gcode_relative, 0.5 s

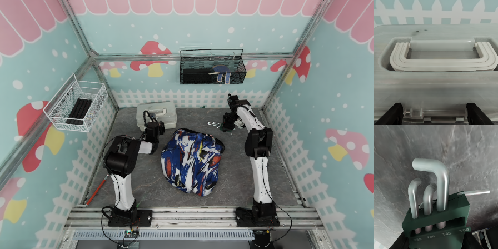R 522 -217 62, 14 19 -97, -98 14 -12, 51. L 518 240 98, 94 13 -33, 13 -99 -1, 73. Camera -111 43 881, 62 -1 -78, 0 -100 1

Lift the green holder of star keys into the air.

T1 G91 G1 X12.8 Y59.7 Z29.5 A9.8 B-12.8 C9.7 S8.9
T2 G91 G1 X-11.1 Y13.6 Z32.6 A-1.9 B12.0 C-0.3 S70.8
